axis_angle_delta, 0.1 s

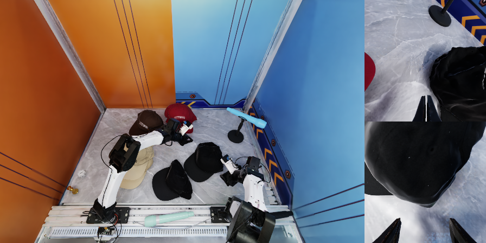R 197 -313 48, 47 34 -82, 57 -82 -2, 62. L 408 -120 66, 15 -80 -58, -79 -45 42, 4. Camera -134 -64 891, 65 0 -76, 0 -100 0

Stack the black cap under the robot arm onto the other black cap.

right position: 0.1 0.0 0.0; rotation: -0.33 -0.85 -0.42 0.4; gripper: 6.1
left rotation: 0.46 0.20 0.86 0.1; gripper: 0.3
